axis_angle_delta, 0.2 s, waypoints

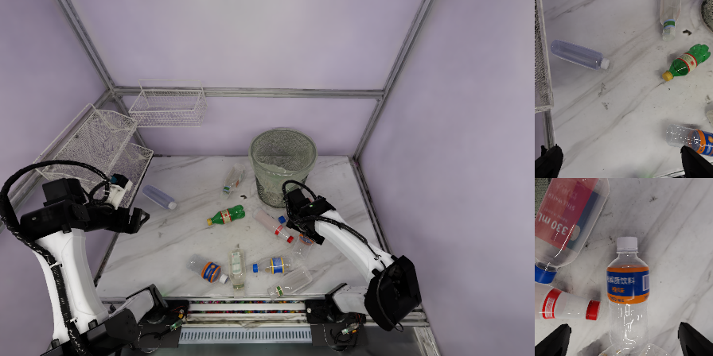R 245 -219 132, 30 -19 -93, -52 -85 0, 88. L 215 344 294, 57 -14 -81, -24 -97 0, 93. Camera -122 -56 880, 63 -2 -77, -1 -100 2

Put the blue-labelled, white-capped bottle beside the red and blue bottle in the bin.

right position: 3.3 -0.4 -3.9; rotation: 0.53 -0.79 0.30 4.3; gripper: 8.8
left position: 0.0 0.0 0.0; gripper: 9.3
